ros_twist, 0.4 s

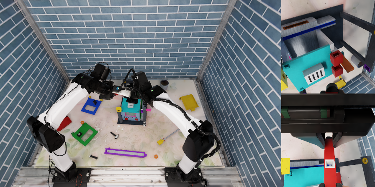R 358 14 279, 45 66 -60, 87 -15 48, 14. L 383 82 254, 42 -29 -86, 87 -15 47, 14. Camera -120 -86 875, 63 1 -78, 0 -100 -2

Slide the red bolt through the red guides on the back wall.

right_twist: {linear: {x: 0.000, y: 0.000, z: 0.003}, angular: {x: 0.00, y: 0.00, z: 0.00}}
right_gripper: {position: 0.000}
left_twist: {linear: {x: -0.021, y: 0.011, z: 0.033}, angular: {x: 0.00, y: 0.00, z: 0.00}}
left_gripper: {position: 0.027}
